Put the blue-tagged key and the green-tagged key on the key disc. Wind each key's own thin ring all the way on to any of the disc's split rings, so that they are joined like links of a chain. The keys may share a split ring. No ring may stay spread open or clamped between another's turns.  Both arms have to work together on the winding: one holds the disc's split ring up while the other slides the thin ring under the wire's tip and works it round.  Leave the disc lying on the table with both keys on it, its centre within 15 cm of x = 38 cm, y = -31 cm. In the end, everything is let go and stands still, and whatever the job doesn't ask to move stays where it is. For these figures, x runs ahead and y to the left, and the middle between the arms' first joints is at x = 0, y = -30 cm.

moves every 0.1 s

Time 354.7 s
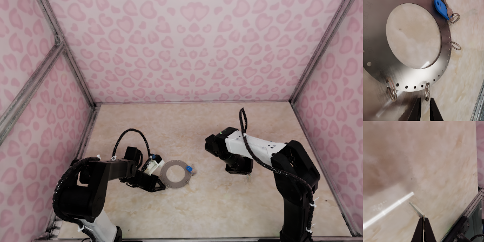C550 R566703350558581502577445468002 L478722338569572499564438455012

R507494498 L501499500497500500500
R507496498 L501499500
R507496498
R507496498
R506496498
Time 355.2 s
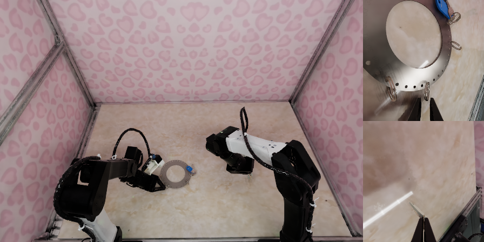C550 R567702349559581501577444468002 L478722338569572497564437456012

R503497499
R501498499
hold
L501500502
L501500502
L500499502
hold
L500500501500500500495
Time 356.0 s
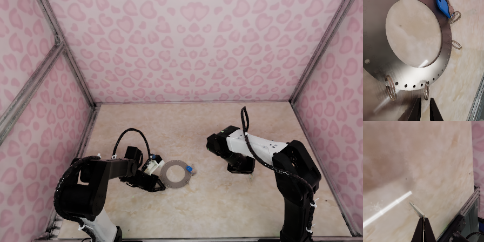C550 R568702349560580500576443468002 L478722337569573496564437457011

L501500501500501500495
L500499501500501500495
L500499501501500499495
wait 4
L501499500501501499505
hold
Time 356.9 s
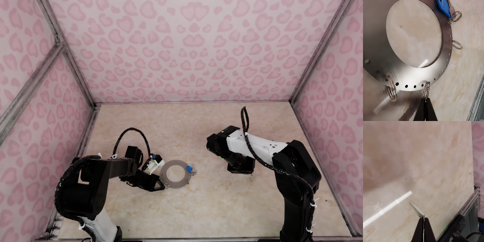C550 R568701349560580500576443468002 L478722338569573496564437457003

hold
hold
hold
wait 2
R491500500501495506498 L501499499500503505500
R481499499501490512498 L501498499501505511500
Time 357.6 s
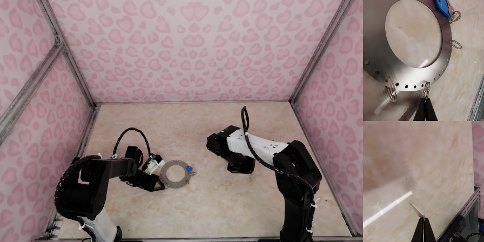C550 R568701349558581502578445469002 L478722338568573495564437456003

R473499498501487518498 L499497500502507517500
R466502496500485521498 L497496503503508520500
R462507495499484522498 L494496504504508522500
R461509496498484522498 L492496503504508523500
R460509496498483523498 L492496502504508524500
